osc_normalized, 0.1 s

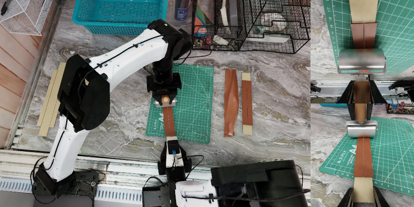R 124 -29 13, 90 9 -42, 10 -99 1, 29. L 258 -8 72, -38 -6 -92, 10 -99 3, 22. Camera -1 -3 721, 36 4 -93, 2 -100 -4

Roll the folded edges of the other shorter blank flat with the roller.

[0.000, 0.000, 0.000, 0.000, 0.000, 0.000, 1.00, -0.076, -0.005, 0.003, -0.008, 0.046, 0.002, 1.00]
